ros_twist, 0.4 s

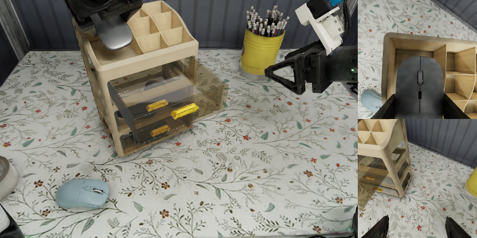R 279 -188 231, 65 63 -43, 68 -74 -5, 72. L 314 139 300, 51 12 -85, 50 -85 18, 55. Camera -133 30 497, 71 -3 -70, -4 -100 1

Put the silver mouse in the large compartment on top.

right_twist: {linear: {x: 0.000, y: 0.000, z: 0.000}, angular: {x: 0.00, y: 0.00, z: 0.00}}
right_gripper: {position: 0.072}
left_twist: {linear: {x: 0.013, y: 0.005, z: -0.051}, angular: {x: 0.13, y: 0.18, z: -0.01}}
left_gripper: {position: 0.045}
